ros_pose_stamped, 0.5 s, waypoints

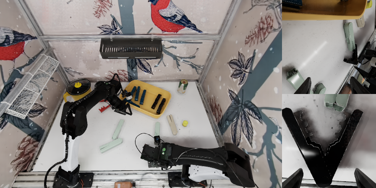R 91 -157 42, 25 -1 -97, 11 -99 4, 82. L 350 29 115, -24 -59 -77, -43 -65 63, 60. Camera -128 -54 869, 65 -1 -76, -1 -100 0
right_pose: {position: {x: 0.0915, y: -0.1569, z: 0.0423}, orientation: {x: 0.991, y: 0.058, z: 0.123, w: 0.011}}
right_gripper: {position: 0.0818}
left_pose: {position: {x: 0.3497, y: 0.0288, z: 0.1146}, orientation: {x: 0.907, y: -0.249, z: -0.039, w: 0.338}}
left_gripper: {position: 0.0603}

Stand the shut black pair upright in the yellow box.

right_pose: {position: {x: 0.0956, y: -0.1505, z: 0.0159}, orientation: {x: 0.990, y: 0.059, z: 0.127, w: 0.000}}
right_gripper: {position: 0.0763}
